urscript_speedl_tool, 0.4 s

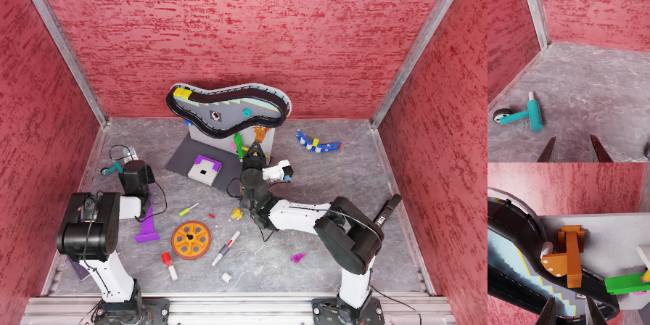R 58 730 558, 11 0 99, -1 100 0, 25. L -354 872 581, -36 40 84, 92 3 38, 29. Camera 962, 2 82 57, 100 -3 0

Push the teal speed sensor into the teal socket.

speedl(in_tool([0.000, 0.000, 0.000, 0.00, 0.00, 0.00]), a=5) # right
rq_move(186) # right
speedl(in_tool([-0.047, -0.072, 0.004, 0.22, -0.10, -0.60]), a=5) # left
rq_move(172) # left
